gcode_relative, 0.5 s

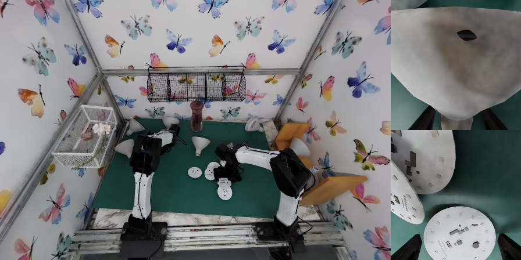R 235 -82 30, -14 12 -98, 4 -99 -13, 92. L 453 312 33, 29 57 -77, 89 -45 1, 56. Camera -149 81 885, 66 0 -75, 0 -100 1

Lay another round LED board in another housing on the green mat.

T1 G91 G1 X0.1 Y0.7 Z0.3 A0.1 B0.0 C-0.1 S90.0
T2 G91 G1 X1.1 Y1.1 Z1.0 A0.4 B-0.3 C0.1 S52.4
